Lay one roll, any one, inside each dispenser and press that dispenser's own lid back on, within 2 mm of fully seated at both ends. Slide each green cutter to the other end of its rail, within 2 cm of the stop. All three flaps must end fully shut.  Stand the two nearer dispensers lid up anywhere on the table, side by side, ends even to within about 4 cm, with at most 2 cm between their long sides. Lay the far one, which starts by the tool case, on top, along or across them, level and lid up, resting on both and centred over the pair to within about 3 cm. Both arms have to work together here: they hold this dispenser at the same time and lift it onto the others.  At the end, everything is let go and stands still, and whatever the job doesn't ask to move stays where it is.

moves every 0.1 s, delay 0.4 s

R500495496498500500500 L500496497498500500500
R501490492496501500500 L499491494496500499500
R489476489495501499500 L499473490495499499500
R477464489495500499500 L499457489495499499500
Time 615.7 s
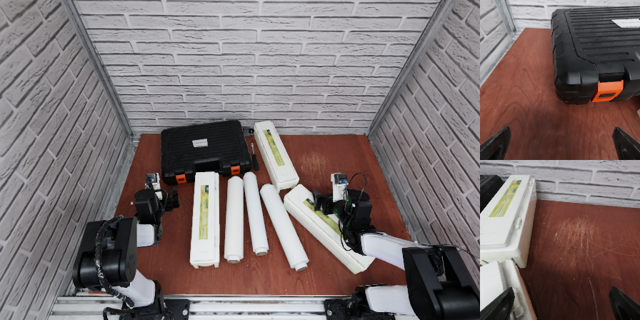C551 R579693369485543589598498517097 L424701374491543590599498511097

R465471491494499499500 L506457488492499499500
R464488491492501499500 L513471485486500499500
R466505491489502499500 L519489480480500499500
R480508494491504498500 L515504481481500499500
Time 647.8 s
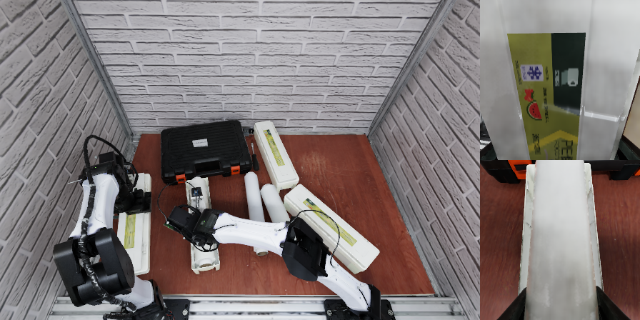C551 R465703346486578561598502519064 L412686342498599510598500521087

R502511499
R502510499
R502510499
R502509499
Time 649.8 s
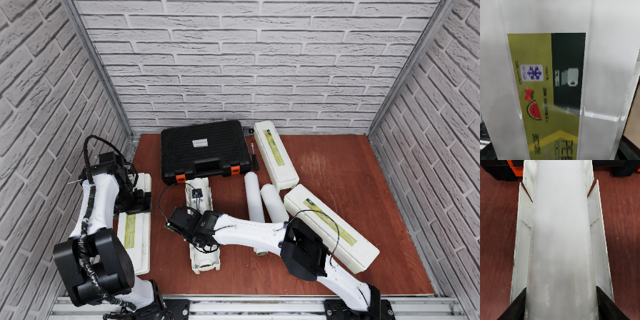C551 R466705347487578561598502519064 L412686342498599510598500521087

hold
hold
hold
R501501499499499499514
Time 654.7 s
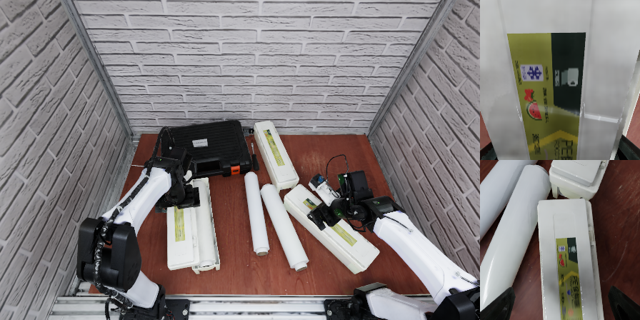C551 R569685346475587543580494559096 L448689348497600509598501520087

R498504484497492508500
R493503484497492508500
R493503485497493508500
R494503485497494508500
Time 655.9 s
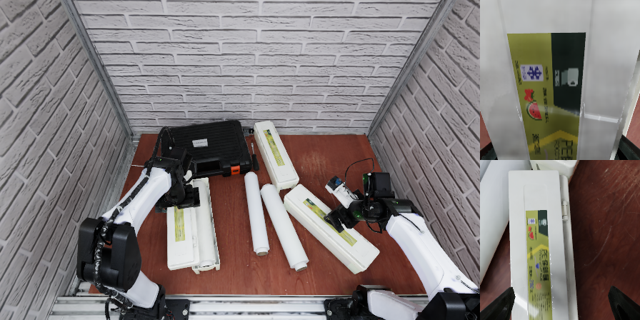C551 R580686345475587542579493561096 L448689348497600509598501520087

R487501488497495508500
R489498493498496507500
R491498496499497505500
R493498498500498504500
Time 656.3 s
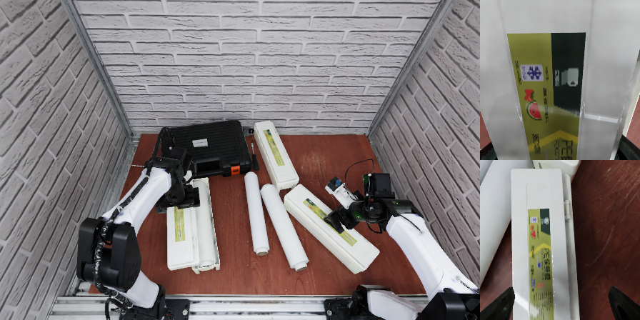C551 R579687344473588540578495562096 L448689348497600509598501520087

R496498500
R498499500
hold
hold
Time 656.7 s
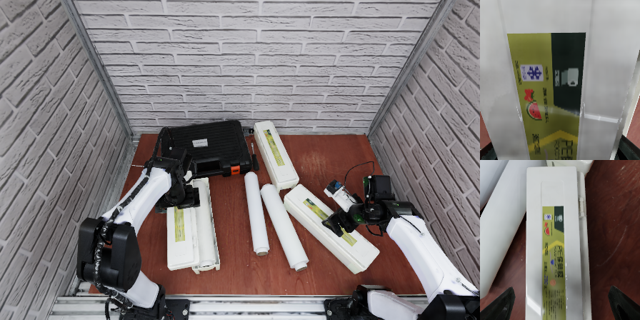C551 R577687342468587538577501564096 L448690348497600509598501520087

hold
L508499502500499502490
L516499503500498504490
L526499506500498506490
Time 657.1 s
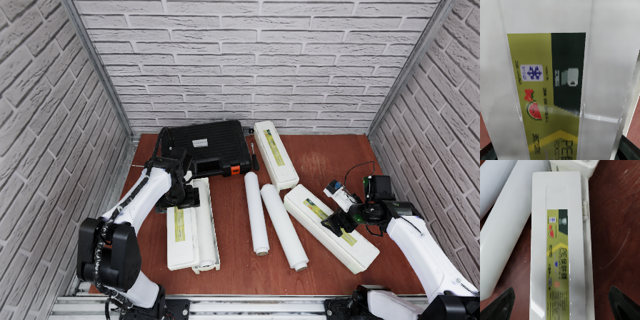C551 R576687342466586538576502565096 L448690348497600509598501520087

L528497510501497506490
L524495512502496506490
L514494510502496505490
L507499507501496504490
L504503506501497504490
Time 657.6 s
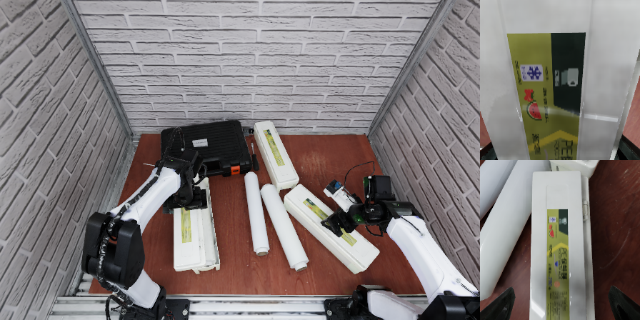C551 R576687342466586538576502565096 L457691349494600507598505518087

L504505506501498503490
L505505507502499503490
L504504508502499502490
L502505506502499502490
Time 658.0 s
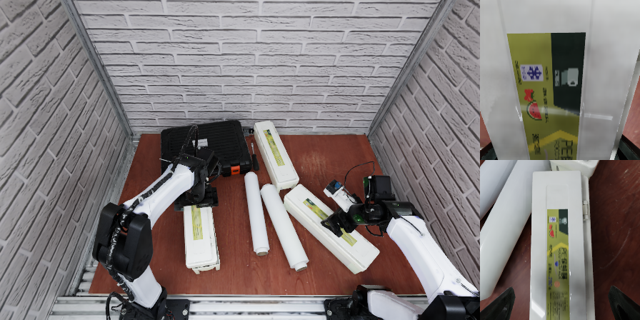C551 R576687342466586537576502565096 L462692350491599508598507519087

L499506505
L498507503
L497508502
L497506501
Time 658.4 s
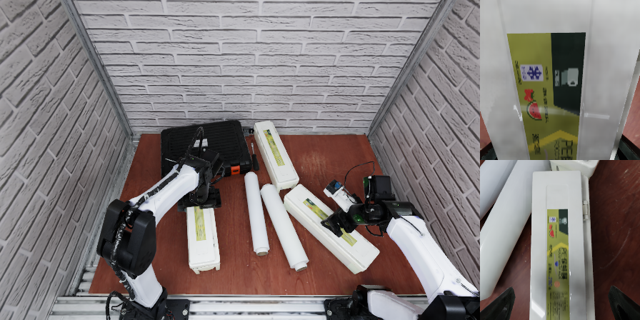C551 R576687342466586537576502565096 L464694351490599507598508519087

L498503502
L497502502
L497501502
L497501502
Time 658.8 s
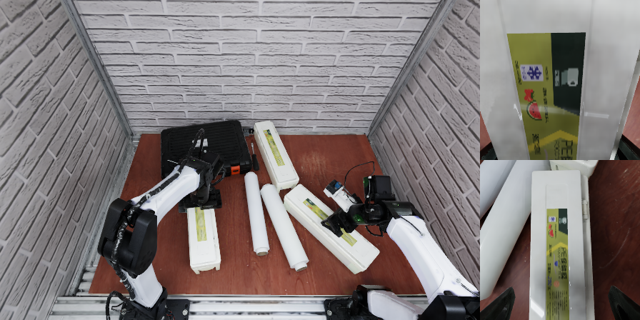C551 R576687342466586538576501565096 L464695351490599508598508519087

L497501502
L497501501
L498501501
hold
hold
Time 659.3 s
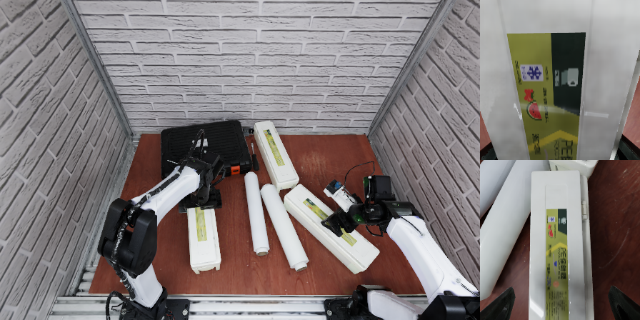C551 R576687342467586538576501565096 L464695351490599509598509520087

L500502501
L500503501
L500504501
L500506500
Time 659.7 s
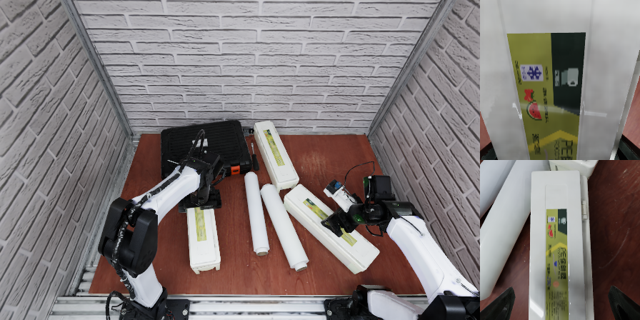C551 R576687342467586538576501565096 L463696351488599509597510520087

L500506500
L500507500
L500506500
L500506500
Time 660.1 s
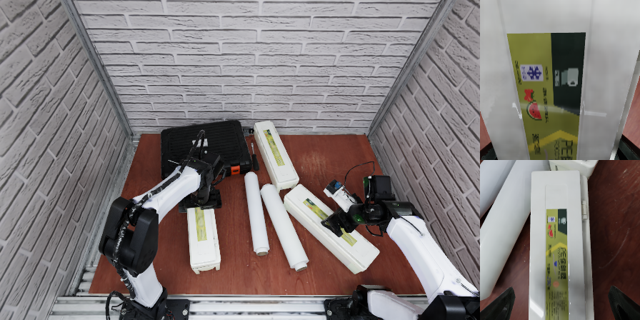C551 R576687342467586538576501565096 L463697351488599509597510520087

L500505501500500498490
L499504501500500497490
L500504501500500494490
L501505501501500492490
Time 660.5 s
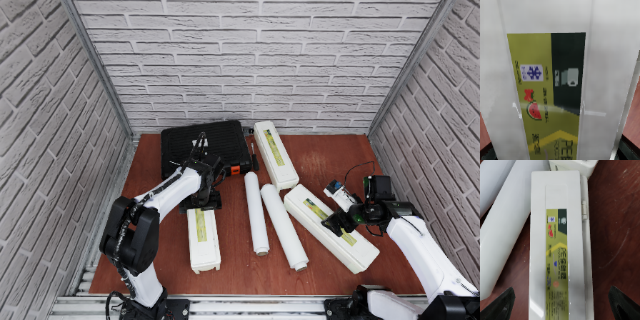C551 R576687342467586538576501565096 L463698351488599509597510520087

L500505500501500491490
L500506498501501491490
L498509495498501494490
L497513492496501497490
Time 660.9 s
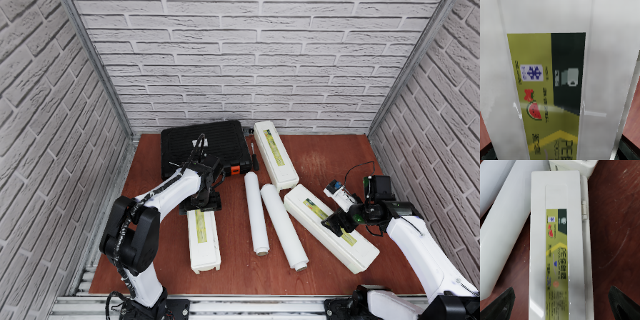C551 R576687342467586538576501565096 L463700351491599508598508520087

L494524482490500500490
L492535473485500502490
L489543466481500504490
L489539467482500504490
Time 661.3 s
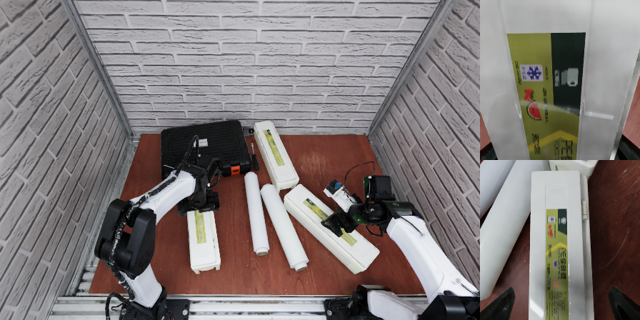C551 R576687342467586538576501565096 L463701351496600509598502521087

L500500500500500500490
L500500500
hold
hold
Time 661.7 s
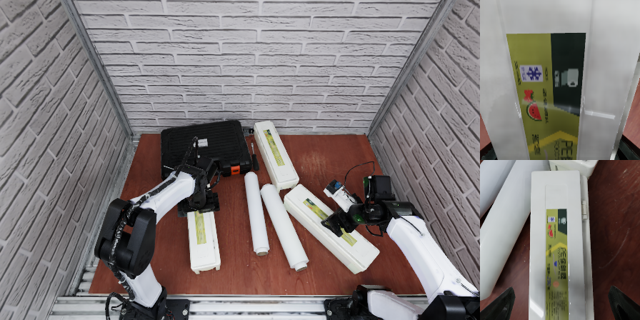C551 R576687342467586538576501565096 L463702351497600509598501520087

L499501499499500500514
L498502498499500500508
L499495497498500501506
L499489497
L500480497
L500472501
L501473502
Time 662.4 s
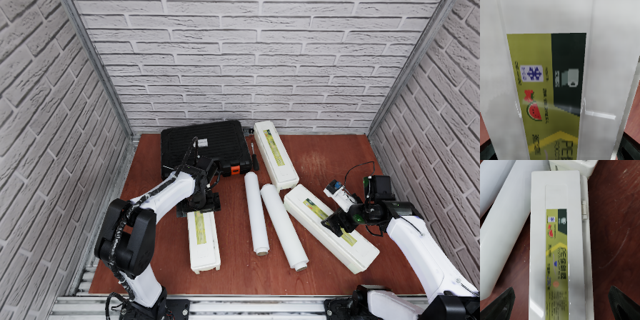C551 R576687342467586538576501565096 L463702351497600509598501520095

L501477502501500499500
L501484499
L501487499
L501488501
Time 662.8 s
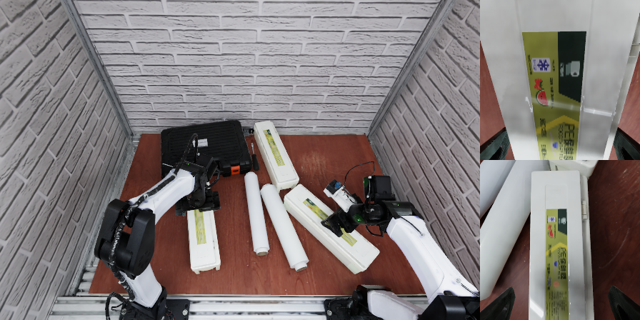C551 R576687342467586538576501565096 L462697351496600508598502520095

L501488502502500498500
L502488503503500498500
L502489503503500498500
L502490502503500498500
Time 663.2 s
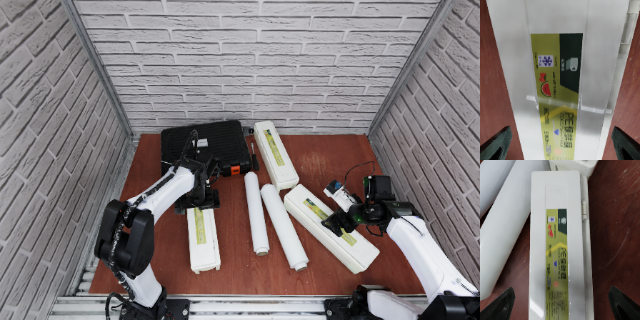C551 R576687342467586538576501565096 L462696350495600506598503520095

L502492501
L501495500
hold
hold
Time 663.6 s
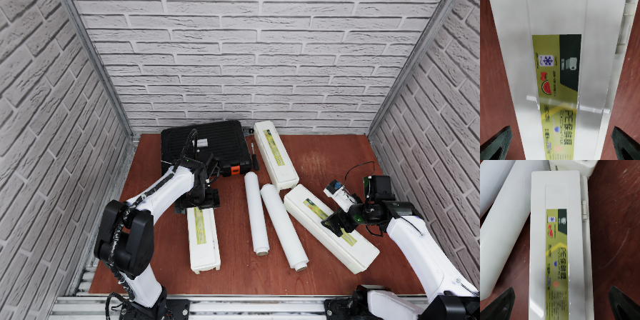C551 R576687342467586538576501565097 L462695351496600508598502520095

hold
hold
hold
L501501500
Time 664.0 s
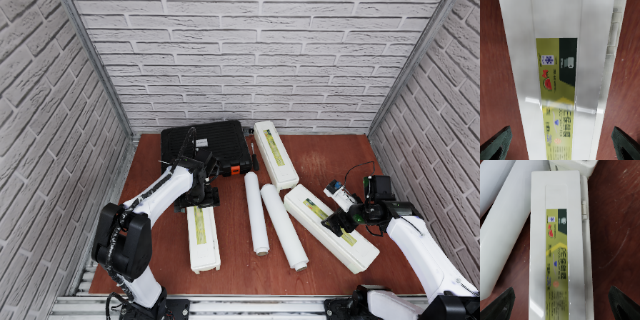C551 R576687342467586538576501565097 L463693351497600509598501520095

L501501501
L501504500
L502506500
L502508499500501501500
L499510499
L497513497499500502500
L495513496499500503500
L496511497
L496509498
L496508499
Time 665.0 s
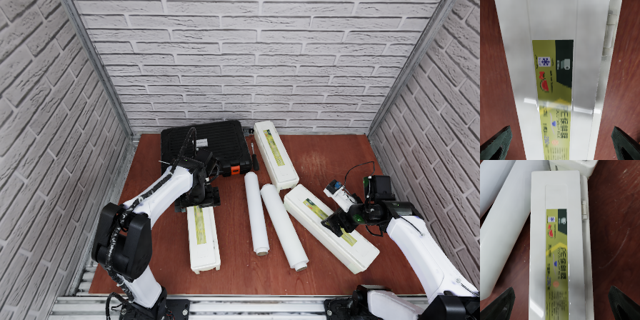C551 R576687342467586538576501565097 L463694351497600510598501520095

L496507498
L496507498
L496507498
L497506498
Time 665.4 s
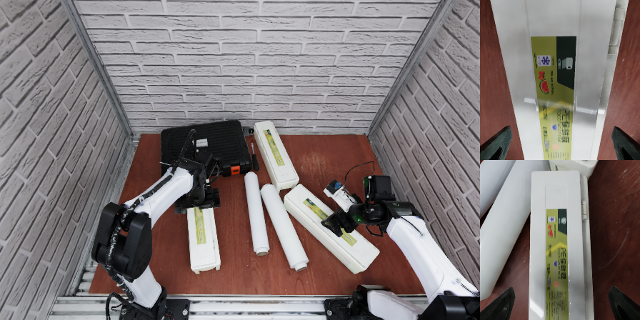C551 R576687342467586538576501565097 L463695351497600509598501520095

L498504499
L499502500
hold
hold
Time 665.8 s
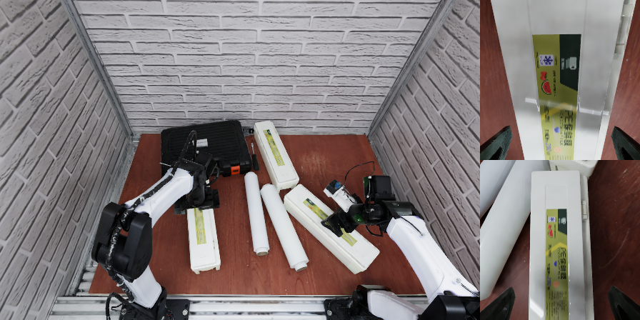C551 R576687342467586538576501565097 L462696350496599509598502521095

hold
R500506502 L501501499499500500471
R500513504502500500500 L500501499499500500471
R501522504 L499501499499500500485
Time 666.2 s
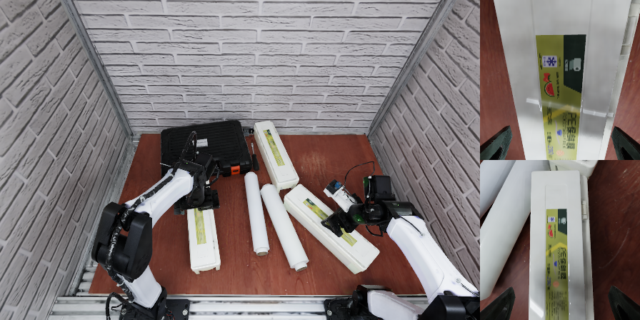C551 R576687342467586538576501565097 L462696351495599510598503521095

R501526504 L499501498499499501495
R500525506 L498499497498499506495
R500524507 L498497496496499512495
R500520506501500500500 L498494496495499518505
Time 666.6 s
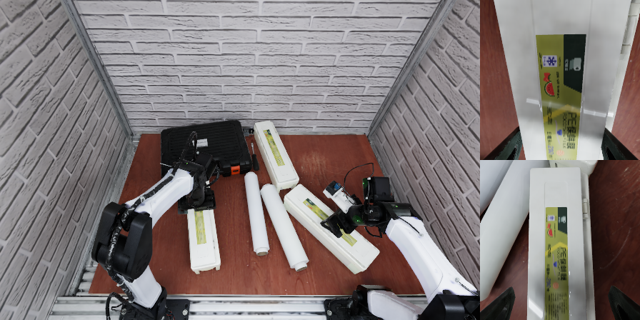C551 R576691341467586538576501565097 L462696351495599510598503520071

R500515505 L498493496494499521500
R500508505 L500494497495499519500
R500505504 L501495498495500516500
R500503503 L501498498496500509500
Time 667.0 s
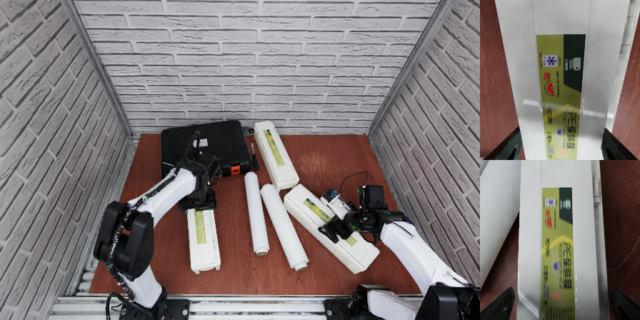C551 R576699341467587537576502565097 L462695351486599509597512520071

R500503502 L502500499497500504500
R500503501 L502501499
R500503501 L502501499
R500503499498500500480 L503498498498500496521
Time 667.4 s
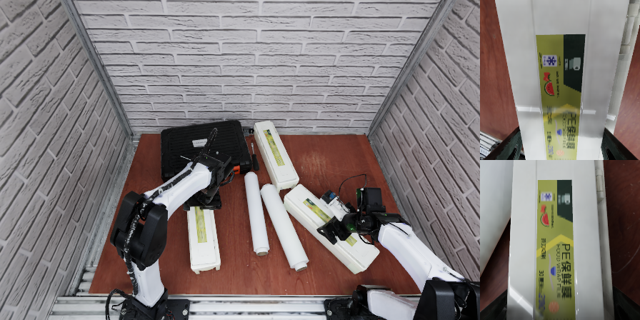C551 R576701342467586539576500565097 L462693351469595506594529520071

R500503498498500500480 L503495497498500493522
R502495496498500500489 L504487496500500485513
R504488494498500500490 L505478494502501479500
R505477492497500500490 L504469493504501474500
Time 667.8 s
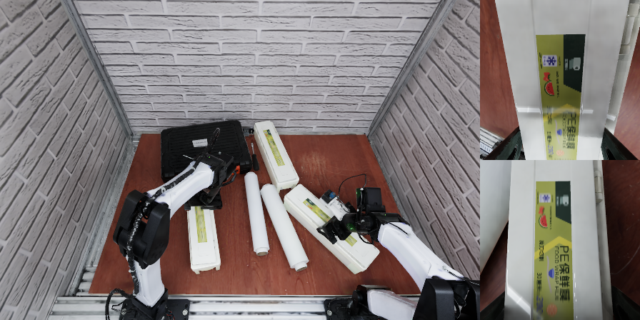C551 R576701342467586538576501565088 L463693351469595505593530520079

R506466491497500500490 L505466492504502472500
R503454494 L507475487502505473500
R501446497 L507485481499507474500
R500449498 L507491480498508478500
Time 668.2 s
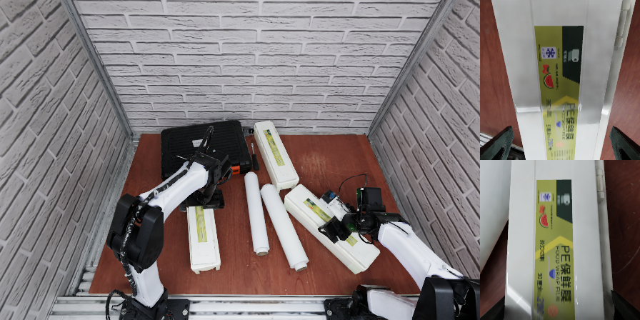C551 R577701341467587536577502564088 L463689349483598507597515521092

R497450496 L506493477498509477500
R494451493501500501490 L506493474499509476500
R493456494 L505494476499509479500
R486463491503500501490 L505493474499510477500
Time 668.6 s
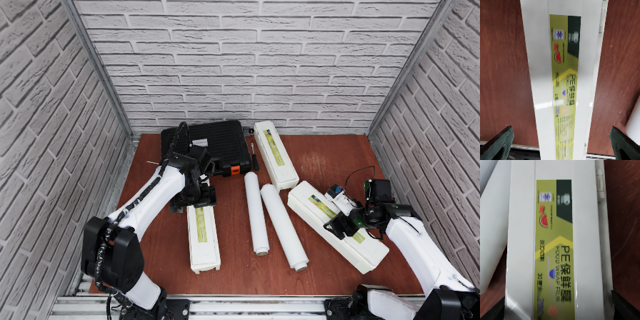C551 R578688340467588536577503564088 L462684344507599508598492519092

R479469488 L505493470499511475500
R479475489503500501490 L503494463498512473460
R485476494504501501490 L503491460498513471460
R494480499504502500490 L505491459498513470480
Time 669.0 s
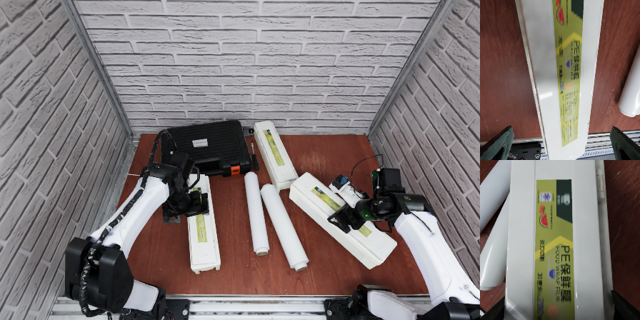C551 R577677340467587536577503564088 L461684337525597504596475514092

R498482502504502500490 L506492457498513469500
R499483503505502500490 L511495454498512471500
R499484504505501501490 L515495456499510475500
R499484504505501501490 L517494462500508479500
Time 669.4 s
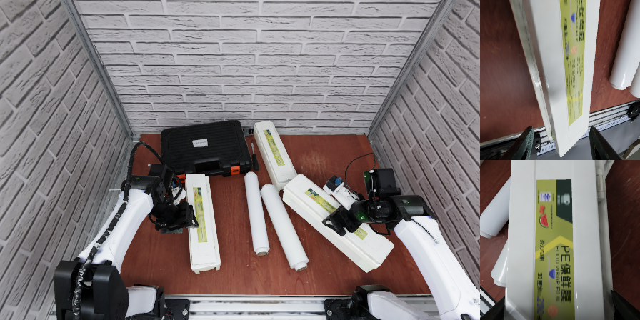C551 R571674336466588534575504566088 L457685326546589498589455510052

R499483504505500501490 L517495471501505484500
R499485503505500501490 L517496478501503489500
R499490502504500501490 L516497483501501492500
R499497500 L515496487501500493500
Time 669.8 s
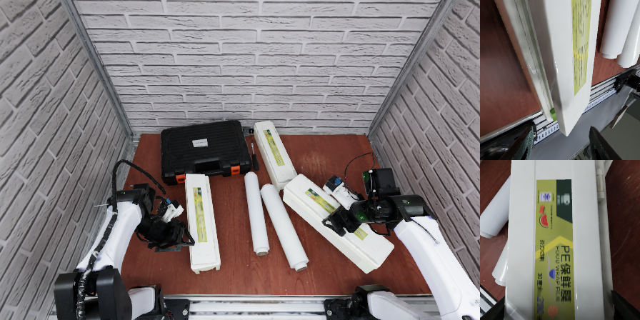C551 R571674336467588534576503565088 L458687312562578489578438506052

L513497491500499494500
L511496494500498494500
L510496495500498495500
L510496495501499495500
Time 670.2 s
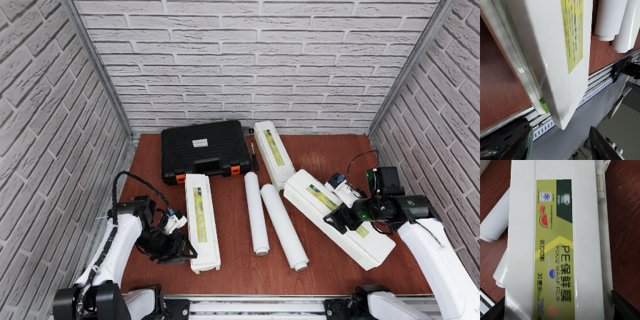C551 R571670336467586538576501565088 L461689306565575488575434503052

L510496494500499495500
L510496494500499495500
L508495496500499494500
L507494498500499494500
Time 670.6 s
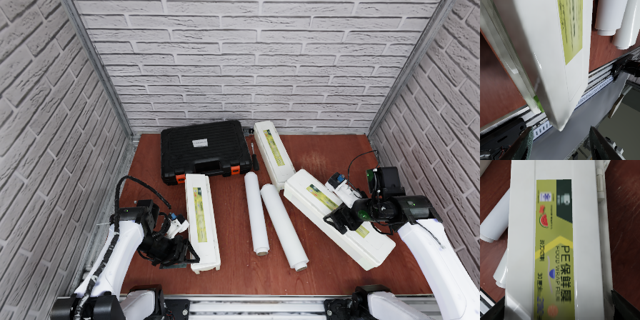C551 R571670336467586538576501565088 L463690304565575487575434502052

L506494500500499494500
L506494500500499495500
L506494500500499495500
L506494500500499495500
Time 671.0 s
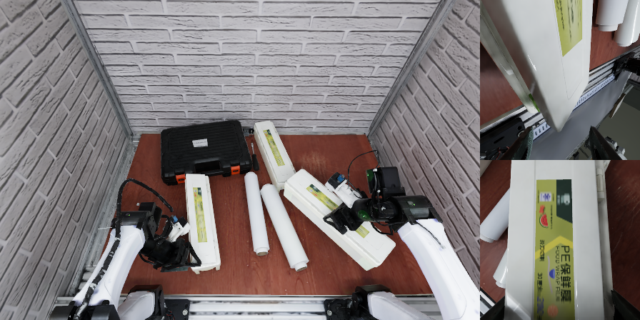C551 R571670336467586538576501565088 L464690302566574487575434502052

L505495500500499496500
L504496500500499497500
L502497499
hold
hold
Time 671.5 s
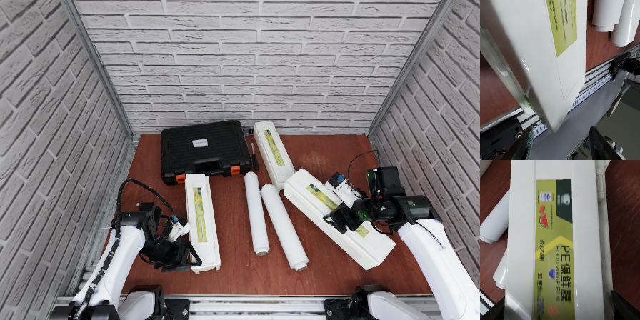C551 R571670337466586539576501565088 L465690302568573487573432503052

hold
hold
hold
hold
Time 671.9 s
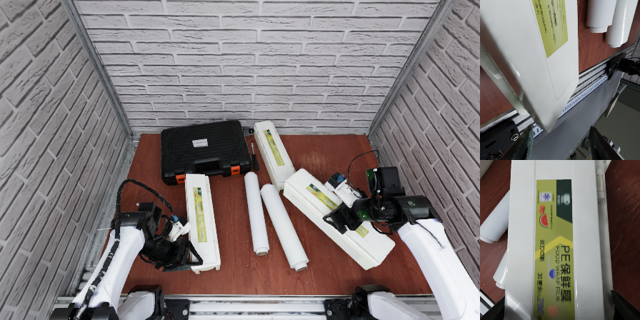C551 R571670337466586539576501565088 L465689302569571488572431502052

hold
hold
hold
L504506502
L509511504501499500500
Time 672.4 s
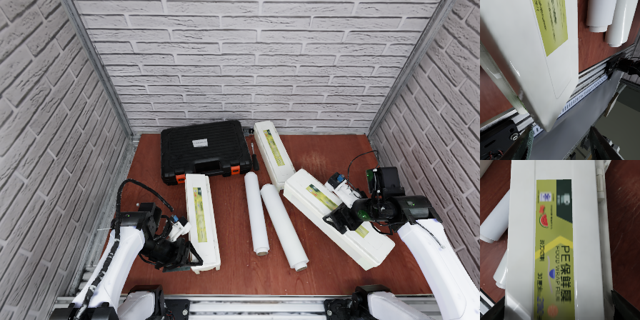C551 R571670336466586538576501565088 L465689302569571488572431503052

L511513504
L511511506503499499500
L508506508503499499500
L505502508503499499500
L501500515504499499500
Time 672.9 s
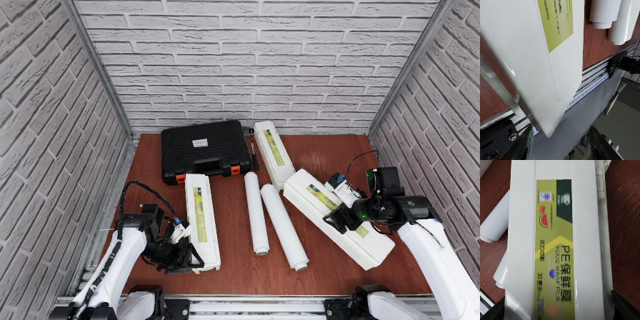C551 R571670336466586538576501565088 L467692300568571485573431504052

L499500522504499499500
L498500530504499499500
L497498537506499499500
L495500548510498500500
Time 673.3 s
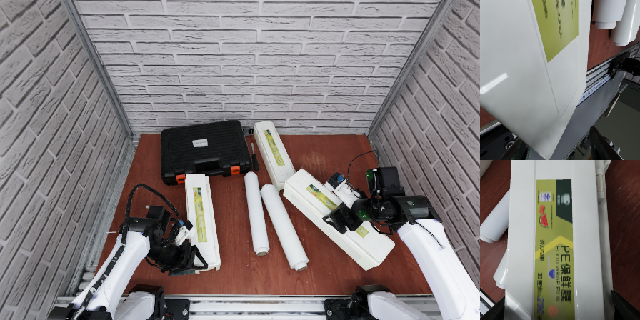C551 R571670337466586538576501565088 L468693301569572486573431504052

L495502555513496501500
L495503550513497501500
L493503553514495502500
L490503557514494503500
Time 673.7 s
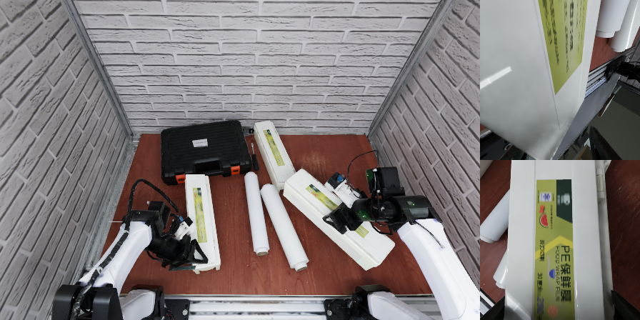C551 R571670337466586538576501565088 L468693307570570484571431510052

L489502554513494504500
L488501556512493504500
L487501557512492504500
L488501554511493504500
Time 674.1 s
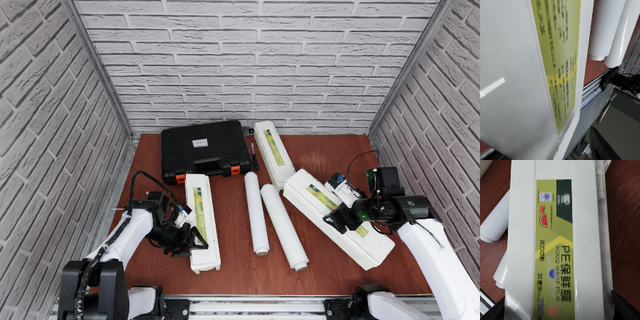C551 R571670337466586538576501565088 L467694318572569491570429510052

L487501556512492504500
L487501558512492504500
L487500554511492504500
L486500557511492505500
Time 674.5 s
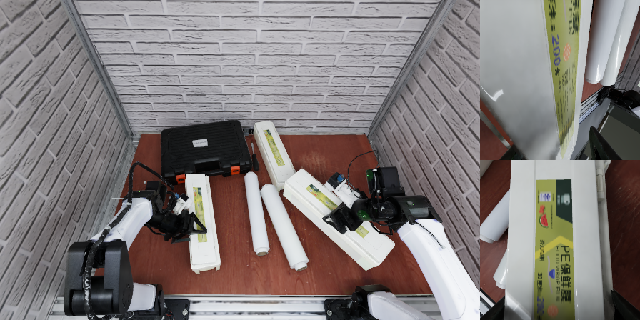C551 R571670337466586538576501565088 L465694330572570500569429512052

L486500559511492505500
L486500555511492505500
L486500557511492504500
L485499558511491504500
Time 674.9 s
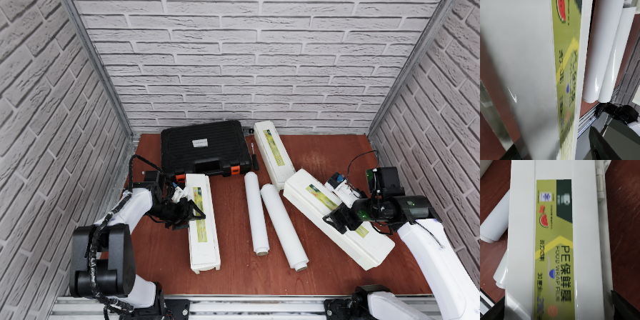C551 R571670337466586538576501565088 L463694342571570508569429513052

L485499555510492504500
L485499554510492505500
L485499554510492505500
L486500552510493505500
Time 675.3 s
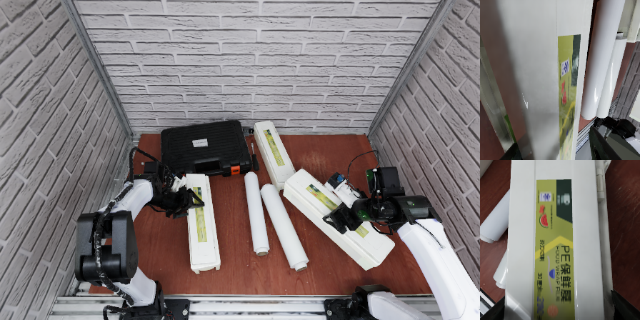C551 R571670337466586538576501565088 L461695354570570515568429516052

L486499549509493504500
L487499542508495504500
L487499538508496504500
L489499530507497504500
